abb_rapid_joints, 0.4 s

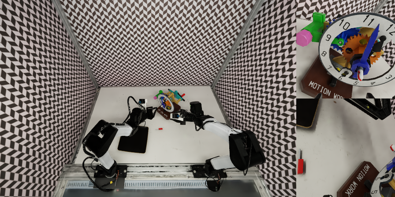R joints 15 83 43 -2 -45 -67, 316 -98 133, 33 80 -49, 88 -7 48, 32. L joints -33 96 37 48 11 -31, 373 29 154, 71 -68 -18, -50 -67 55, 44. Camera -120 56 881, 63 1 -78, 0 -100 -2
T_ROB_R: MoveAbsJ [14.5,82.6,42.8,-2.5,-44.6,-66.6], vmax, fine, tool0;
T_ROB_R: g_MoveTo 31.6;
T_ROB_L: MoveAbsJ [-32.7,95.7,37.4,48.3,10.8,-31.5], vmax, fine, tool0;
T_ROB_L: g_MoveTo 43.6;

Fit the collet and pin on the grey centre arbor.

T_ROB_R: MoveAbsJ [16.5,98.0,51.5,-16.5,-56.2,-65.9], vmax, fine, tool0;
T_ROB_R: g_MoveTo 30.5;
T_ROB_L: MoveAbsJ [-29.7,88.8,38.7,22.2,9.6,-44.1], vmax, fine, tool0;
T_ROB_L: g_MoveTo 44.0;
